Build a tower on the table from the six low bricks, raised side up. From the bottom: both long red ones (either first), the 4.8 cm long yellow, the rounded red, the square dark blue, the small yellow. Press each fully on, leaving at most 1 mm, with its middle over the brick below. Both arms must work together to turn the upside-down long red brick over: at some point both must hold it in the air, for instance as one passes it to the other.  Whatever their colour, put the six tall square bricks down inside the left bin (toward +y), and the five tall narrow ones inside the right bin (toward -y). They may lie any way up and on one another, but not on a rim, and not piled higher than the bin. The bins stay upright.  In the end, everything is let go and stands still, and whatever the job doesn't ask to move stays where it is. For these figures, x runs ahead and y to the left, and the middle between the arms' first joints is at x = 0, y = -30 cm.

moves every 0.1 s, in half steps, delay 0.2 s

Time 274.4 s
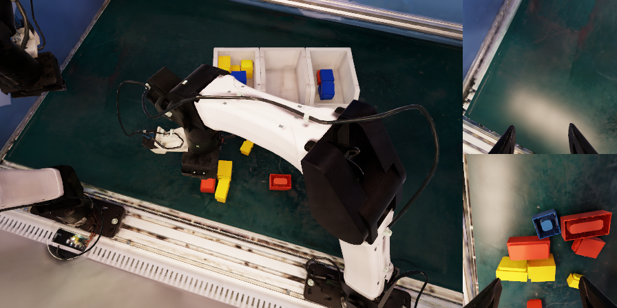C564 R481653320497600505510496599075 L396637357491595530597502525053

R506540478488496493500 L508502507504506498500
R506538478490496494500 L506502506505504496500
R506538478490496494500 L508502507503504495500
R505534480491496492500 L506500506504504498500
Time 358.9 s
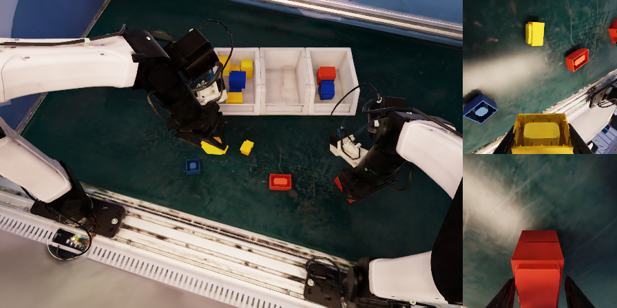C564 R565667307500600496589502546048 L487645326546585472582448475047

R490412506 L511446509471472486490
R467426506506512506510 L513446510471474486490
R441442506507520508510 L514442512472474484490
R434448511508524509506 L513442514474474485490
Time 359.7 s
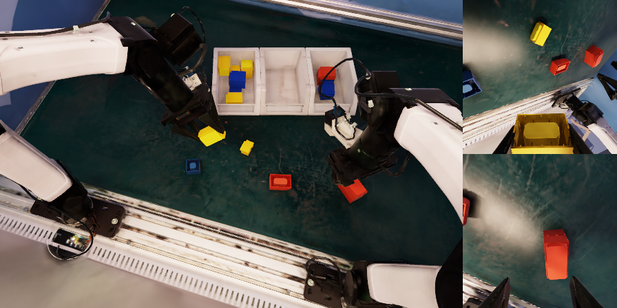C564 R554652311498600503594501535058 L486639330557575465582445517047

R419458537520542521500 L508446514467476488490
R420456544523538520500 L511446513469478489490
R416454546524538523500 L510448515467478488490
R412452549524540523500 L511450513465478489490
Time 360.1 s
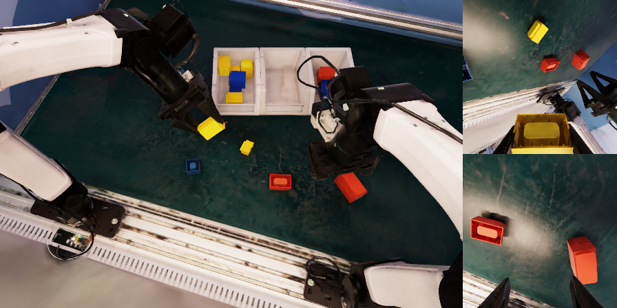C564 R542649313494600507598505520058 L486635332562569464578448535047

R416454546522538522500 L508454514466478492490
R415454548521540524500 L508452514466478492490
R412458549520540525500 L508450514463478493490
R419462546518538524500 L508452514464480491490
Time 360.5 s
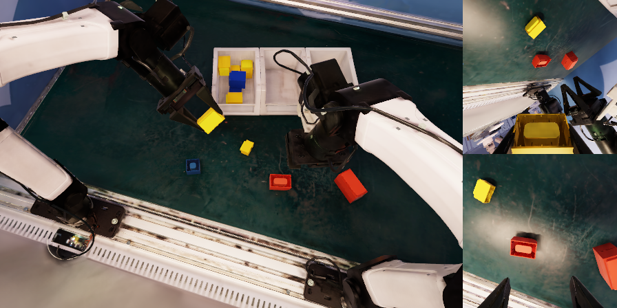C564 R530645317489598516599511505058 L486632334567564462573454550047

R417460549520538525500 L508452514463480493490
R413456552519540527500 L508452514461480492490
R419456553520536525500 L508452514464482491490
R414454554520536525500 L507460516462482490490
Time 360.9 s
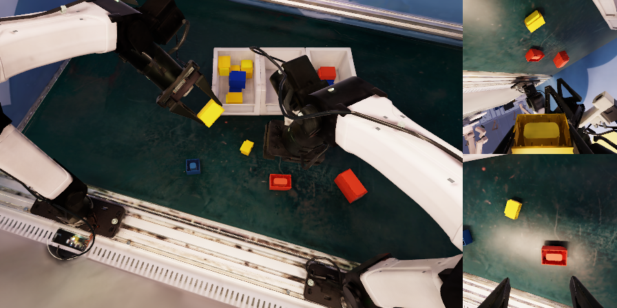C564 R518643320484596522598519489058 L486630337571558460567463565047

R414452554519538527500 L507472516459482491490
R417452552519536527500 L505476515464484491490
R421452549519534527500 L507506511474488490490
R427452548519532527500 L509532508484494488490
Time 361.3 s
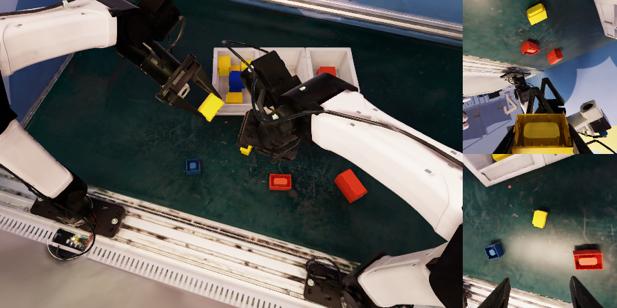C564 R506641324479594529593528475058 L486629339575551458560475576047

R428452549518530524500 L509552505488496489490
R442456545518524522500 L508540507492498491490
R448460542517520519500 L508528509497498489490
R455462539515518518500 L508518509499498486490
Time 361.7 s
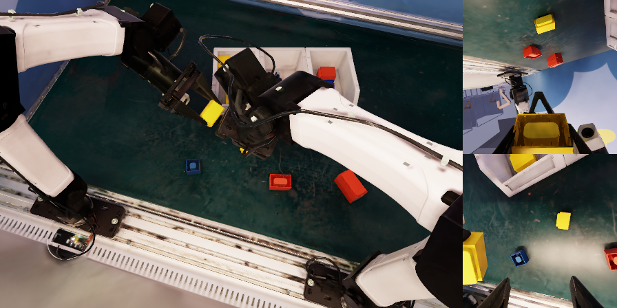C564 R497639327477591534586536464058 L486638339576549456558480579047

R455464539515514518500 L506520506498498487490
R459464536516512516500 L505520503494498490490
R462464534516510516500 L506510506496498491490
R468462532515508513500 L506500506496500491490
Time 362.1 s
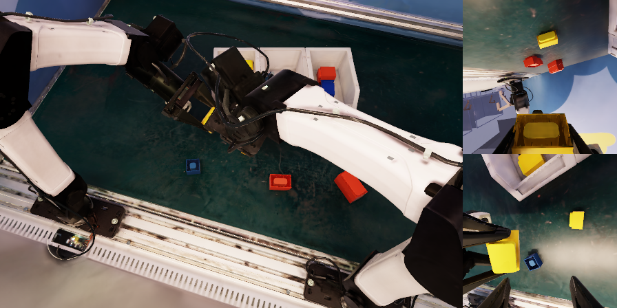C564 R493639329476590537582539458058 L486643339576549457558479579047

R471466532515506511500 L505500503494500490490
R475472532515504511500 L503502499493500492490
R476478530513502510500 L501504498493500492490
R477480528514502508500 L500504496492500493490
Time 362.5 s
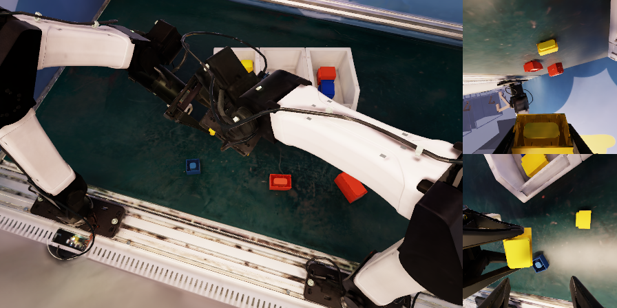C564 R491639330476589538580541456058 L486646340577548458557478579047

R478482527512500507500 L501500498492500493490
R481478526512500507500 L501496498493500492490
R482474524512500507500 L503492499493500492490
R483472522512500507500 L503490499493500492490
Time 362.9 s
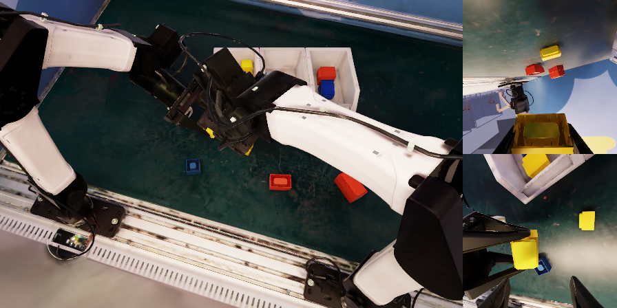C564 R490640331476589538579541455058 L486648339576548457558479579047

R483470522512500507500 L503488499493500492490
R483470522514500508500 L503488499493500492490
R484472521512500507500 L501488498495500493490
R488480514509500505500 L500492500497500494490
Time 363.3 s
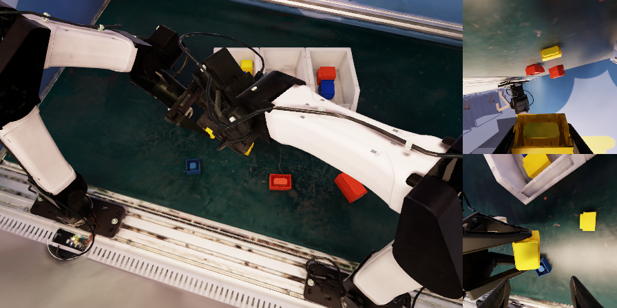C564 R489639332475588540579542456058 L486648339577547457557479579047

R493486508505498503500 L500494500
R498494503
hold
hold
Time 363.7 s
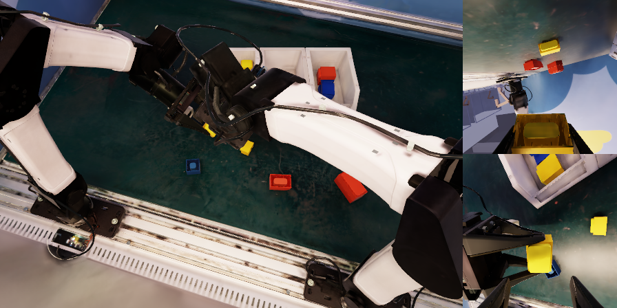C564 R487637334473586543578546457058 L486647339578544456556479580047

hold
R500514512497498501500
R498526520
R497530521
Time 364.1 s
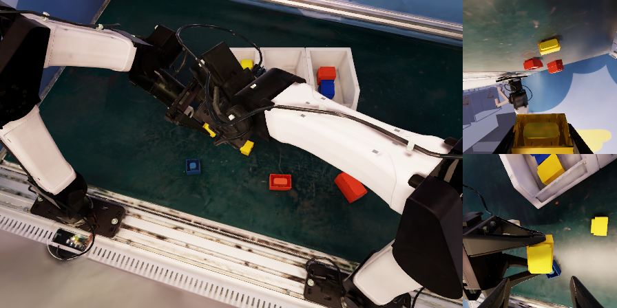C564 R487637334473586543578546458058 L486647339578544456556479580047

R495534518
R495528518
R494528515
R496530511
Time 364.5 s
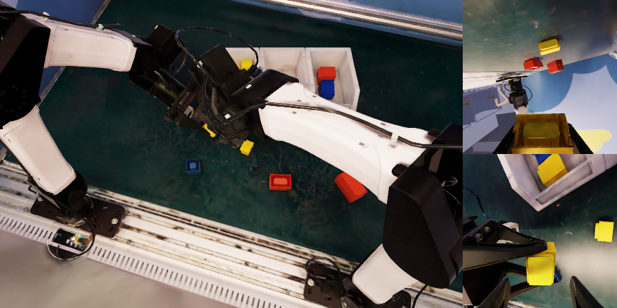C564 R486641337473586543579546459058 L486647339578544456556479580047

R498528508495500501500
R499526506495500501500
R499528506495500501500
R499528506
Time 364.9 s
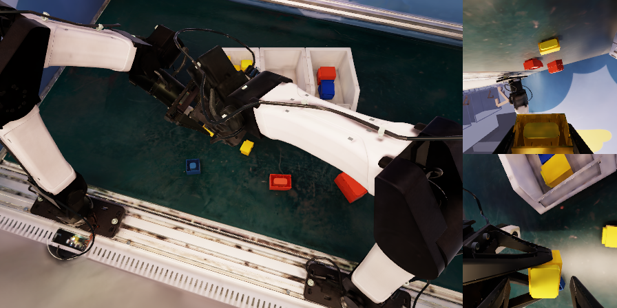C564 R485643339473586543579546459058 L486647339578544456557479580047

R500524504
R503520502
R505518499495500501500
R505518499493500501500
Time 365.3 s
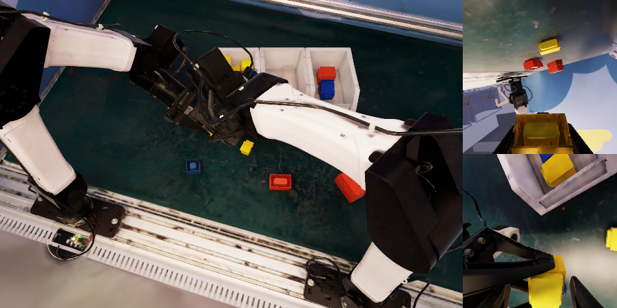C564 R484645340472586543579546459058 L486647339578544456557479580047

R506518497493500501500
R506518497493500501500
R506516497
R503512495496500500460
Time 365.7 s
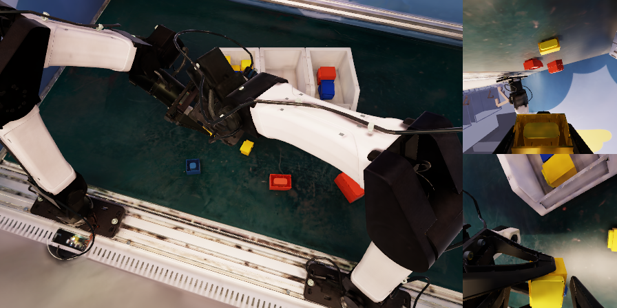C564 R484645340472586543578546458058 L486647339578544456557479580047

R503512495497500498460
R503508495498500499462
R499504497500500500470
R499504497500500500470
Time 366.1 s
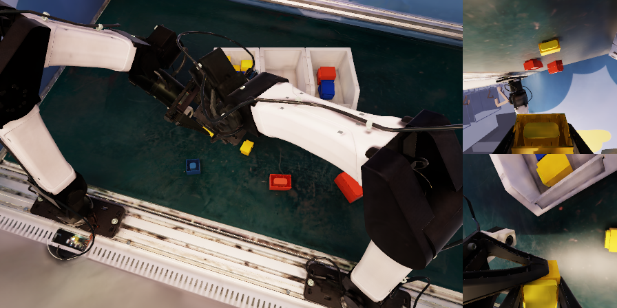C564 R485646340472587541578545458031 L486647339578544456556479580047

R499502497500500500470
hold
hold
hold
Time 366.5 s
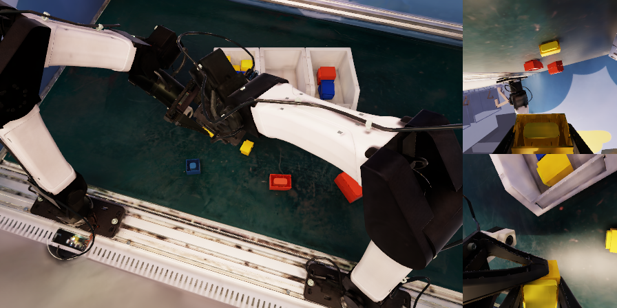C564 R485647340472586542578546458031 L486647340578544456556479580047

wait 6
R499500495498498499490 L504498498500500500520
R494500490 L505498496500502500520
R493500492 L504498498500500500518
R494498494 L504498498
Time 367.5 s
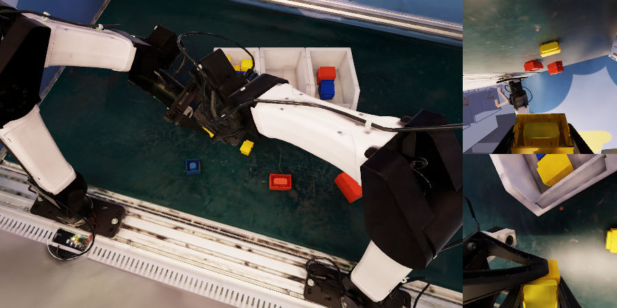C564 R485647340472587541578546458031 L486647340578544456556479580065

R494496494 L494470499
R494496494 L483442502497500501500
R494496494 L477414508503502499500
R494496494 L476396514512504495500
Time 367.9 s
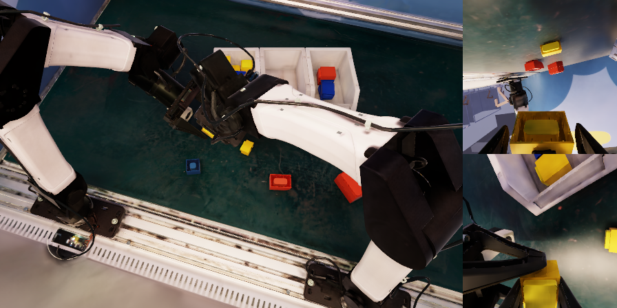C564 R485647340472587541578546457031 L485646339577545455557482580066

R495496497 L476400509515506495500
R498496499 L489438491522512494500
R498496496 L505462487535516488500
R497496498 L517484482547520483482
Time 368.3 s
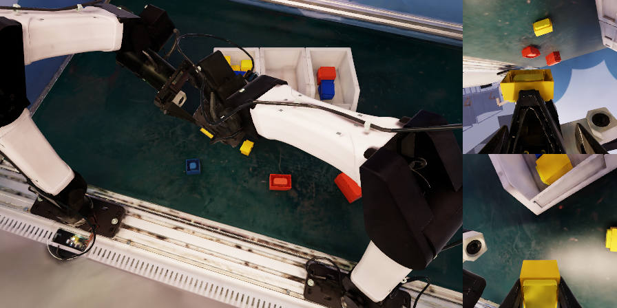C564 R485647339472587541578545457031 L483634341577546456558477578066

R496494502 L524500482553522484482
R509472492502496501490 L525516484556522486490
R521446484503496499490 L528522491560522488500
R548446481505488491490 L526522492557520489500
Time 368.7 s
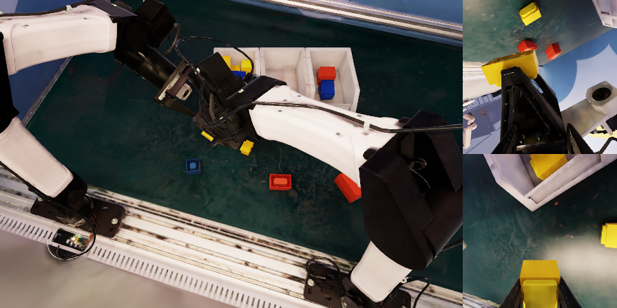C564 R485648337473588538579543457031 L486631338577547458562456565049

R572448483508478486490 L525522493556520491500
R573462489511476485490 L518522497547514494500
R588480495510476483490 L514528496546514496500
R599488496510474478490 L512532495547514499500
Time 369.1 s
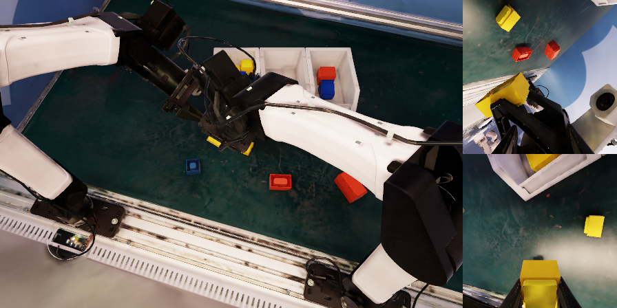C564 R491644332474590534586538465031 L491632336577550461563438546048

R585498496507474479490 L515518495544514495500
R587504489504470477490 L521510496547516490500
R589508482502466476490 L523508504551516488500
R583508480499470477490 L523506508548514488500
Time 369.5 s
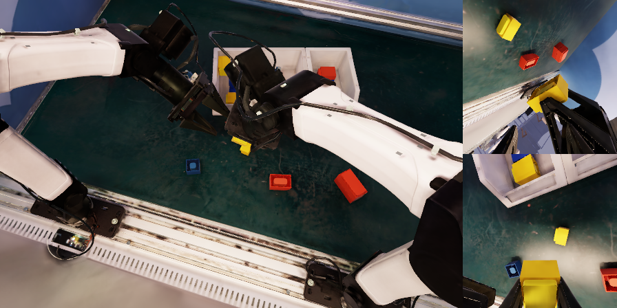C564 R503642332478591535592531476031 L492636332574555462566433532048

R586508478499468477490 L524506507550516489500
R586508478499464477490 L524506507553516489500
R583512476497468477490 L522506506550514489500
R584510474497464477490 L524506507550516489500
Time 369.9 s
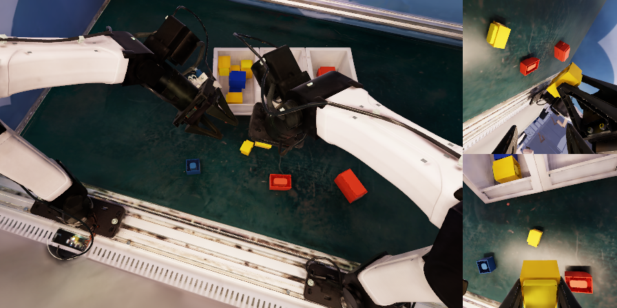C564 R516644330484593533597521490031 L495638331573558465566426514048

R585510472495462476490 L526504508553516489500
R579512471496466479490 L525502509548514488500
R581512470494464478490 L526504508551516488500
R584512470494460478490 L526504508551518488500
